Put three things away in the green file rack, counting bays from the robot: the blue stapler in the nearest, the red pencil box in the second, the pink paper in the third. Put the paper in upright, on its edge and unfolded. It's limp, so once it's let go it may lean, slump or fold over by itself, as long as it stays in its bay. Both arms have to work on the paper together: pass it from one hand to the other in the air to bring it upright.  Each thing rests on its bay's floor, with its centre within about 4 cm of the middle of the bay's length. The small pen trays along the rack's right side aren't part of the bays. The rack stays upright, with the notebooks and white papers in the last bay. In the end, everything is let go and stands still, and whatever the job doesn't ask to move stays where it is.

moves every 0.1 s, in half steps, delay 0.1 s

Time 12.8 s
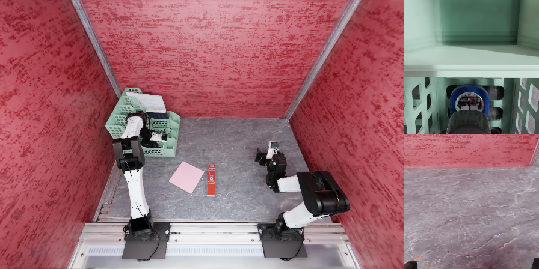C551 R595696379513529595599495488088 L428711395523597501496502400029

L498496501503498501514
L498498501501498502509
L497500499500498500508
hold
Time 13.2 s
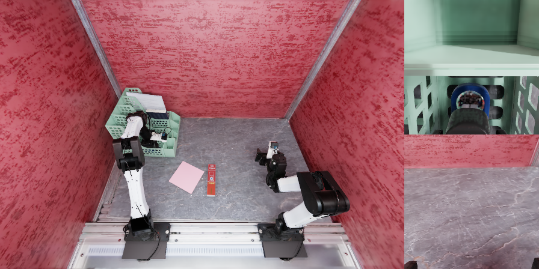C551 R595696379513529595599495488088 L428711395523597501496502400038

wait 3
L501490502503500501500
L501480504
L506464505503498503500
L509448503504496505500
L525428498503490510500
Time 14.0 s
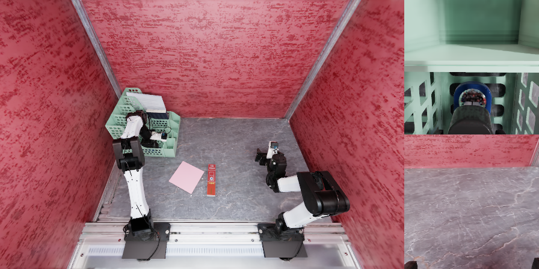C551 R595696379513529595599495488088 L428709395523597502497503400038

L542412493502484514500
L580394481498470520500
L611384471490456522500
L639414448480434517500
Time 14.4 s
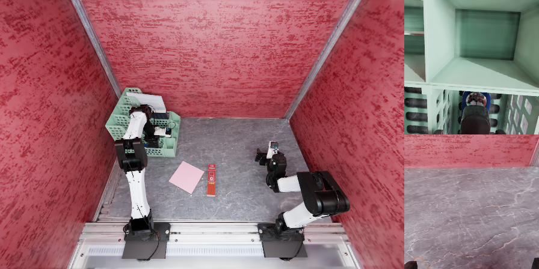C551 R595696379513529595599495488088 L437697396517598505504504400038

L650448430469418510500
L643490409465402503535
L637508409469392501535
L635514415480386502520
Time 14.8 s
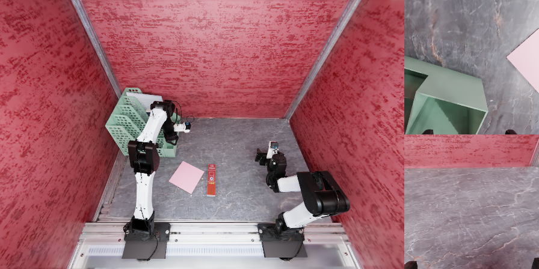C551 R595696379513529595599495488088 L464689386513599497535493407062

L643506436497386503500
L652504450507386502500
L652508458511384501500
L647516462511384501500
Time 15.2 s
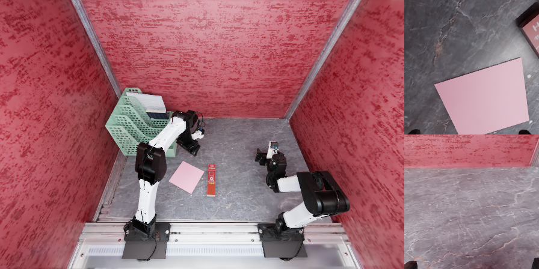C551 R595696379513529595599495488088 L488692370512599495575488435072

L642524464509384501500
L613530479511402501500
L585536496511420501500
L542536512509444501500
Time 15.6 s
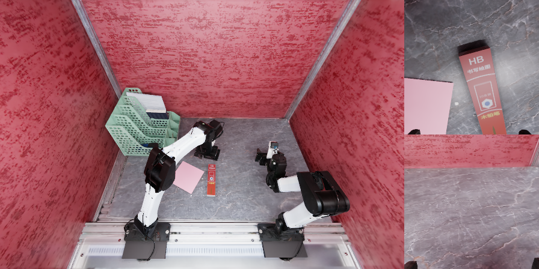C551 R595696379513529595599495488088 L514693359514599503596487477072

L510536524506462505500
L495532523504478507500
L493528519504488507500
L493528517503492510500
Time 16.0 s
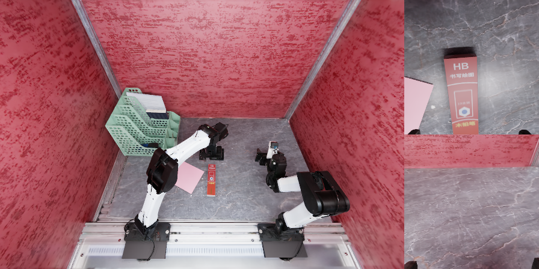C551 R595696379513529595599495488088 L516695360515599506599486490072

L492528515503496510500
L493524513502496508500
L497514509
L497502505
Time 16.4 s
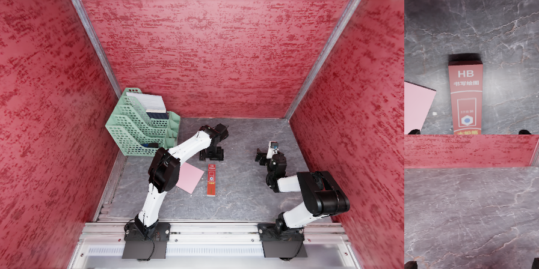C551 R595696379513529595599495488088 L515698362511599507599489493072

hold
hold
hold
hold
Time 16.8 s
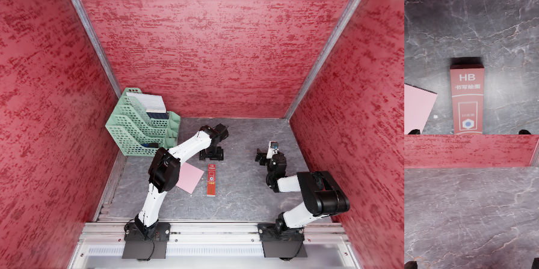C551 R595696379513529595599495488088 L515698363511599508599490493072

L503524501495502504500
L503548503492502507500
L506576505487502511500
L509588508485502513500
L511576509488502510500
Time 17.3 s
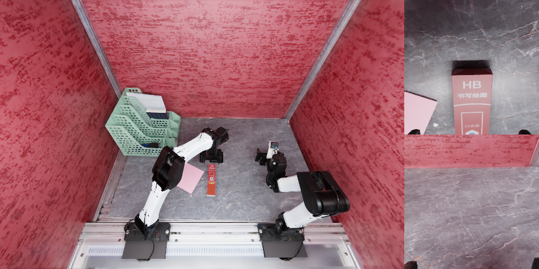C551 R595696379513529595599495488088 L515707362505600503600495493072

L511560509492502507500
L508540506495502504500
L511530507
L510522505498502501500
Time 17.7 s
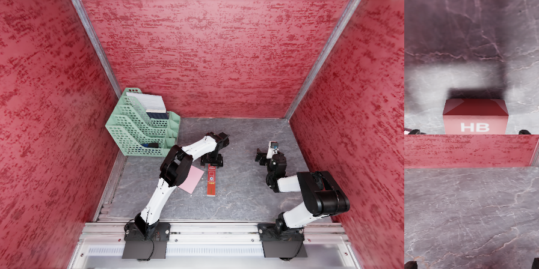C551 R595696379513529595599495488088 L515719363500600496600500494072

L508518506
L508512504
L508504504
L508496504
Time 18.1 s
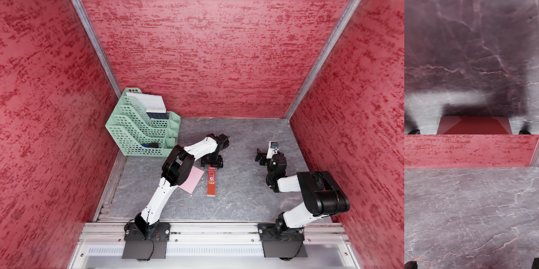C551 R595696379513529595599495488088 L515723363499600495600501494072

L508496504
L508496504
L508496504
L507496502
L504498501
hold
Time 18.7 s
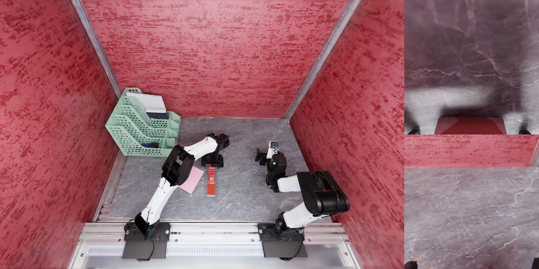C551 R595696379513529595599495488088 L516722364500600496600500494072

hold
hold
hold
hold
L499500498498500501460
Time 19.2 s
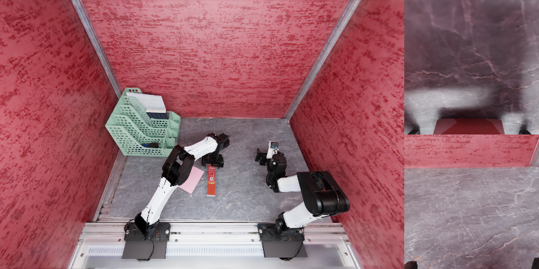C551 R595696379513529595599495488088 L516722364500600496600500493072

L499500498498500501460
L499500496498500501460
L499500496498500501460
L499500496498500501460
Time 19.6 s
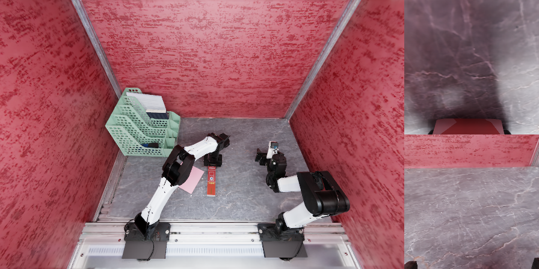C551 R595696379513529595599495488088 L516722364500600496600500493044

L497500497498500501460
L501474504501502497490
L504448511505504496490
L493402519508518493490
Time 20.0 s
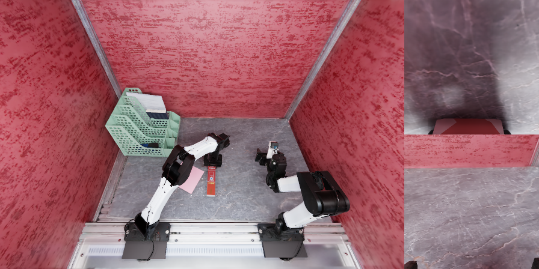C551 R595696379513529595599495488088 L516721364499600496600500492044

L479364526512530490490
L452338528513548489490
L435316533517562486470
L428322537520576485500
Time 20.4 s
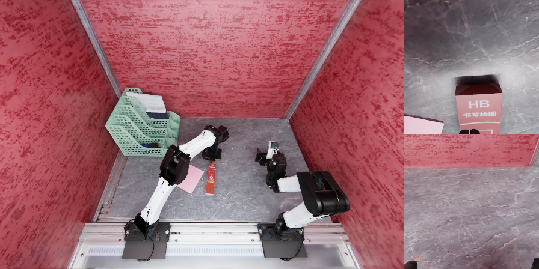C551 R595696379513529595599495488088 L514707368502600498597497478000

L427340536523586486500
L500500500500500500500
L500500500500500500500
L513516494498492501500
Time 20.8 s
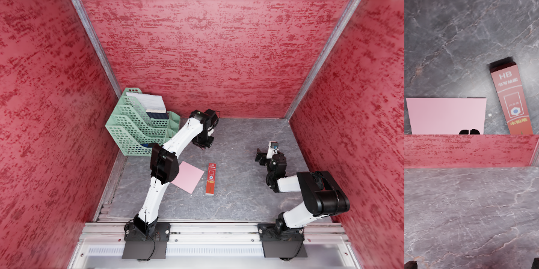C551 R595696379513529595599495488088 L505690374508600504590495457000

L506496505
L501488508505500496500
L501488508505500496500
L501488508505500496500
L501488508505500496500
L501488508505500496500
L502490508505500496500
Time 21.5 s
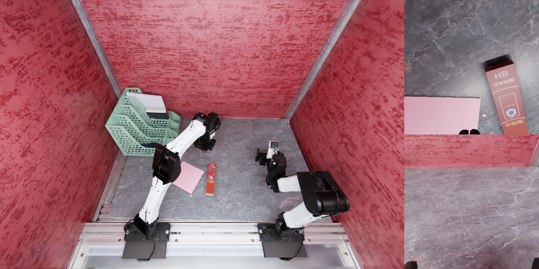C551 R595696379513529595599495488088 L506692373506600502590495457000

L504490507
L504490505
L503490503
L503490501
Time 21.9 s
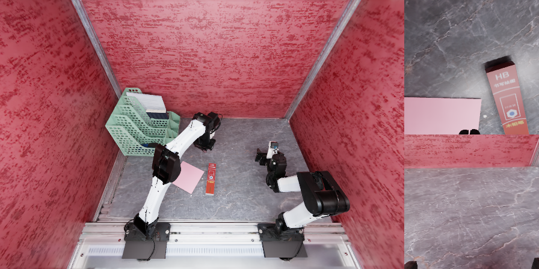C551 R595696379513529595599495488088 L506692373507600503590495457000

L500490500
L500492500
L500492500
hold
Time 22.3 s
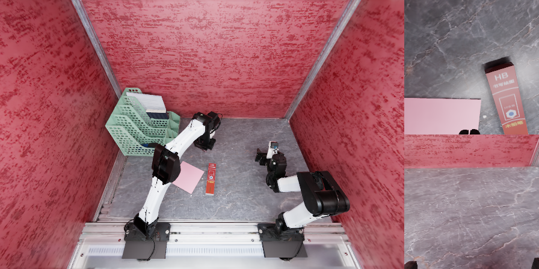C551 R595696379513529595599495488088 L506691373507600504590495457000

hold
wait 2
L512520490495494504540
L523536480491490505540
L535554472487484506540
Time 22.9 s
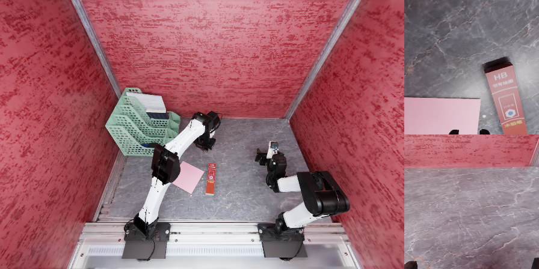C551 R595696379513529595599495488088 L506691373508600504591495458027

L544574465482480510533
L546594460478478511526
L542608461475476514510
L533610466475474514500
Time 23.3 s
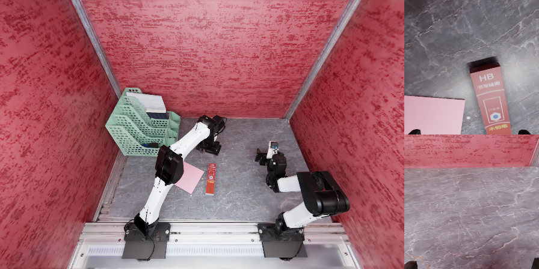C551 R595696379513529595599495488088 L512696369506600500594494465072

L527606466477472514500
L522602470479474513500
L518598471478474511500
L510594472479478513500
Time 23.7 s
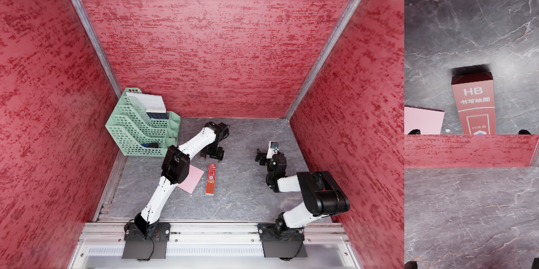C551 R595696379513529595599495488088 L516707366503600493597495477072

L504590472481482512500
L500578475483486512500
L498568475485490511500
L500558479487492511500
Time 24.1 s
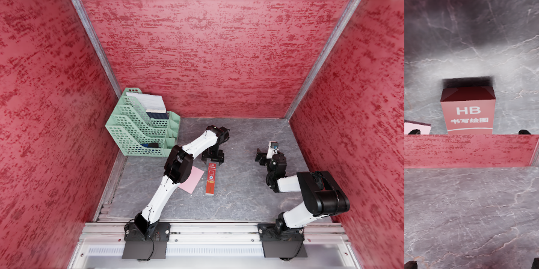C551 R595696379513529595599495488088 L517715365502599487599496485072

L500552479488496510500
L498544480490496509500
L498540480490498509500
L498540480490498509500
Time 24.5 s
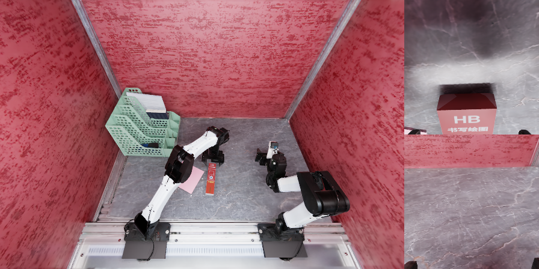C551 R595696379513529595599495488088 L517716365502599487599496487072

L495540478490500509500
L496536480490500509500
L495526485494500506500
L496512493
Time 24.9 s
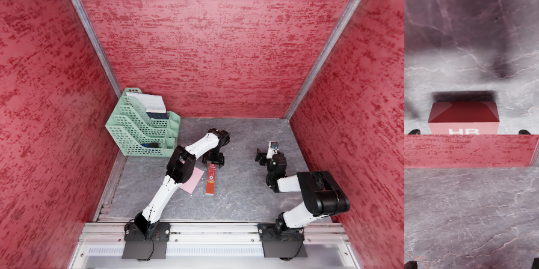C551 R595696379513529595599495488088 L517721363499599483599499487072

L495500497
L498496501
L499496503
L499496503
L499494503
L499496503
L501496502
L499496503
L501496502
L501496502
L501496502500500500460
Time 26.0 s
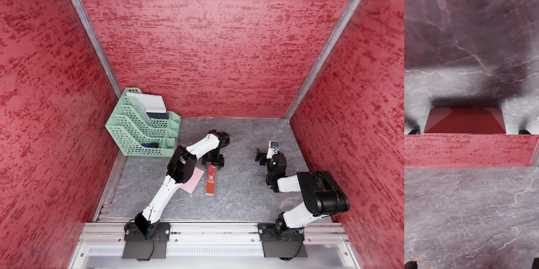C551 R595696379513529595599495488088 L517722362498598482599500487072

L501496502500500500460
L501496502500500500460
L501496502500500500460
L501496502500500500460
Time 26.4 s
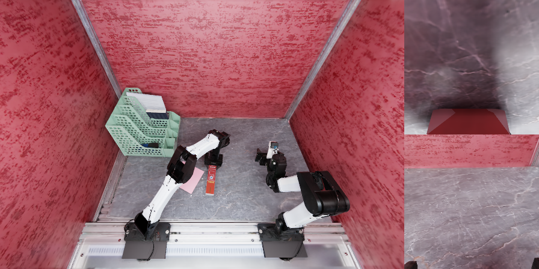C551 R595696379513529595599495488088 L517722362498598482599500487044

L500496500500500500460
L499472509504506501490
L499448517509512501490
L479422521516536512490
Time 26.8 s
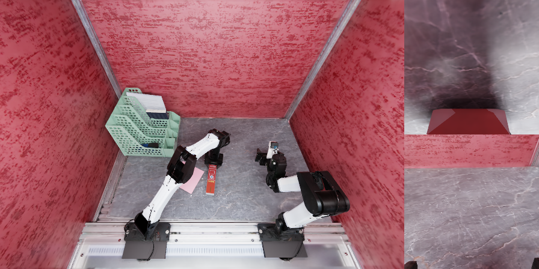C551 R595696379513529595599495488088 L518719363499599484599499487044

L457416516522556524490
L432428505522572537490
L424426499523582541490
L431412507527590533490
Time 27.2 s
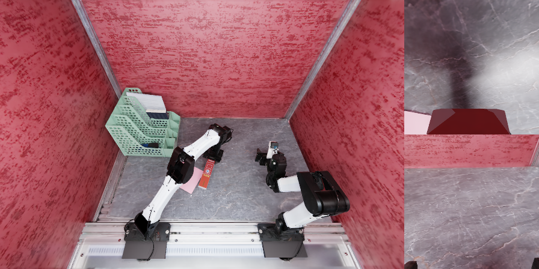C551 R595696379513529595599495488088 L512709366485599496591512460044

L435404520529594526490
L448406535533598517490
L458414545533600511490
R474482496501502504460 L467416555530600503490
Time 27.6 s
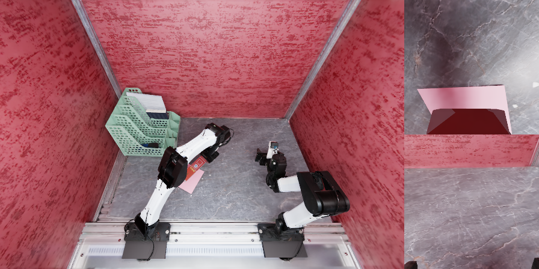C551 R595696379513529595599495488088 L503698365477597511567524430044

R447464492503502510460 L474412563530602497490
R404464474489506518470 L472404576529600493490
R379470461476510524491 L469400581526602490490
R365492446459518530495 L454400592521602493490
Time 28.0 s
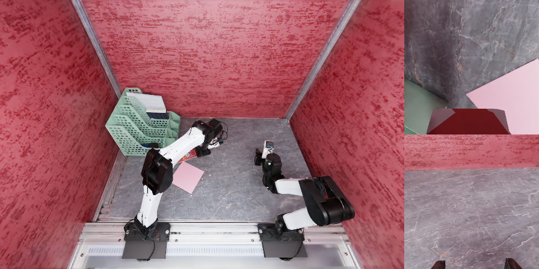C551 R583691377508530595600499492042 L496686371488595528529530409044

R370520434442524529500 L439404599516602497490
R381546422426528530500 L415422604512586505490
R387556414415530529500 L399438605508570512490
R389562407408530529500 L387490592499548517490
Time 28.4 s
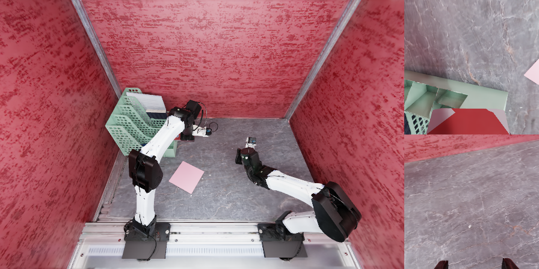C551 R553686371500550587598516491040 L481671387502593537494537407044

R388562397406528528500 L381532582489532518490
R389552386407524525500 L375556569487516511490
R389540380410522522500 L373556569492504501490
R389528380416518518500 L374560565496494489490
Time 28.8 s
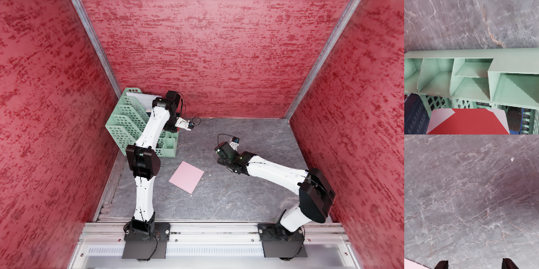C551 R529690362494579561593526476040 L459674400498595532482531407044

R385520381421516516500 L377562568500488481490
R390518384426516513500 L388574569504484474490
R392518385429516508500 L394584569505480469490
R423530403442514502500 L425578561510484472490
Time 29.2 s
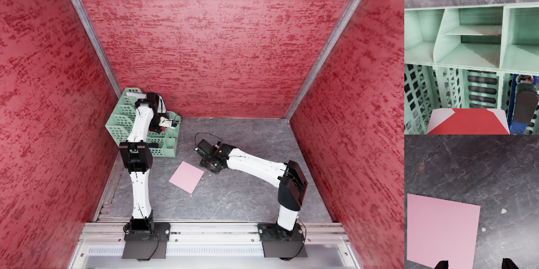C551 R506690349484593532588528463040 L436685408502596527495527404044

R453540418451512499500 L454568559514490477490
R491536440467510494500 L488536548516496484490
R507522462479506492500 L510516537515500487490
R507508477487504493500 L515508529512502490490
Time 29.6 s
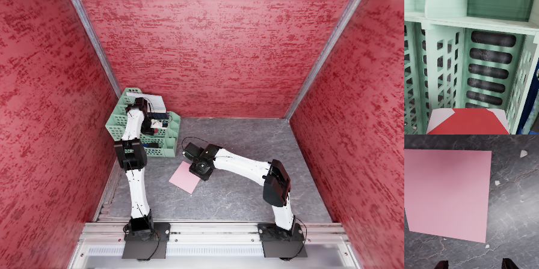C551 R496695339482597514586523454040 L425695412507596528505528404044

R507504483492502494500 L514508523508502493490
R506504486494502494500 L510506520509502495490
R506506486494500494500 L510508520507502496490
R507506487494500494500 L509508516507502496490
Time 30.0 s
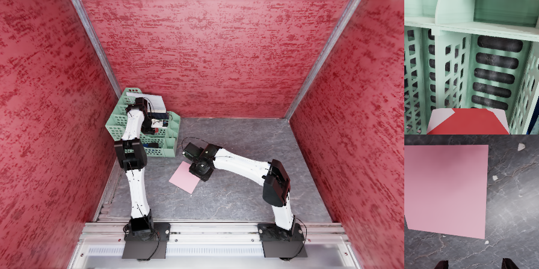C551 R496695339482598512585522453040 L426695414509595530505530405044

R506506492496500495500 L508502512
R505504494 L504502507
L503498503
hold
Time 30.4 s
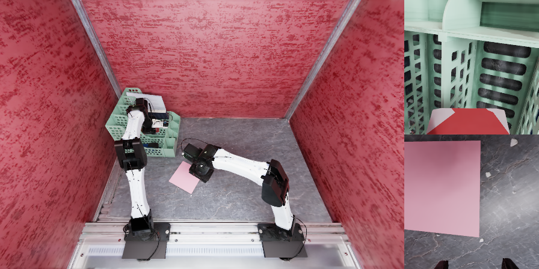C551 R497695337484598510586519452040 L427696416511594533505533406044

hold
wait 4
R494524506499500496500 L498516494494500502490
R488548510496500493500 L499532492489502504490
R485576513494500487500 L499546490485502505490
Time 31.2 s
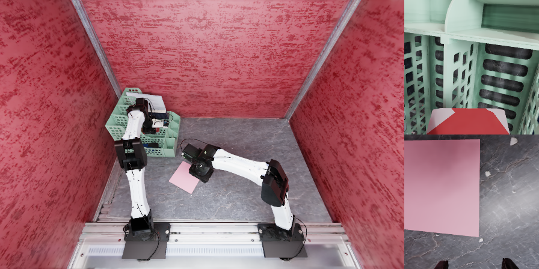C551 R496697337485598509586518452040 L427696416511594533505533406044

R487592512491500484500 L497556490481504506490
R489592512491500484500 L495550491483504507490
R489586512494500487500 L492536494486504509490
R494570508494500489500 L492524494490504507490
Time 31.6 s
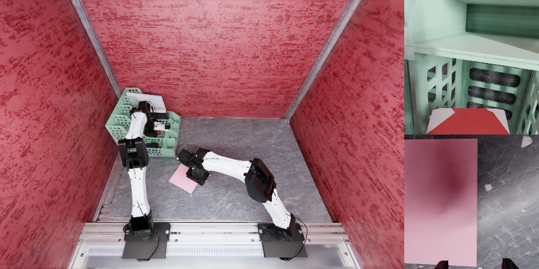C551 R494712338495600504587507451040 L428704415511596525504525403044

R498558507495500491500 L492518496492504509490
R498542507498500494500 L492514494494502506490
R500532506499500496500 L492508494495502506490
R502526506 L492506496495502506490
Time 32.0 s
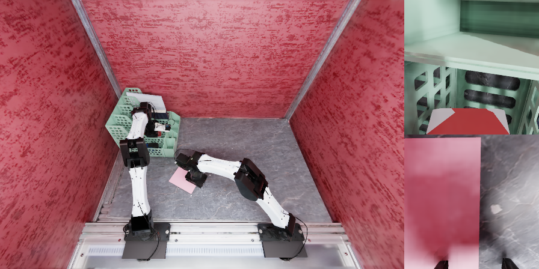C551 R494721338500600500587500451040 L428707415510597523503523403044

R502522506499500496500 L492504496495502506490
R502522506 L492504496495502506490
R502520506 L492506494495502506490
R505520503 L494504494
